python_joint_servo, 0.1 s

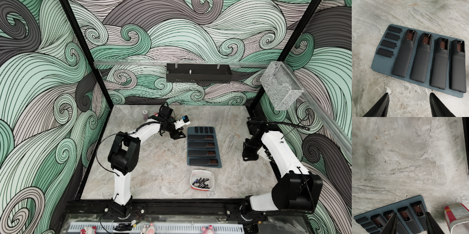R joints -3 84 72 -79 1 108, 239 -318 158, -1 -2 -100, -93 36 0, 39. L joints -24 115 88 -30 36 40, 403 11 129, 15 -72 -68, -97 -24 4, 53. Camera -119 64 901, 64 -1 -77, 1 -100 2
right.servo_j([-0.049, 1.465, 1.260, -1.379, 0.021, 1.890])
right.gripper.move(0.039)
left.servo_j([-0.421, 2.013, 1.530, -0.529, 0.622, 0.700])
left.gripper.move(0.053)

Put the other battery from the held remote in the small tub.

right.servo_j([-0.058, 1.469, 1.260, -1.383, 0.021, 1.892])
right.gripper.move(0.040)
left.servo_j([-0.400, 1.956, 1.501, -0.524, 0.593, 0.693])
left.gripper.move(0.052)
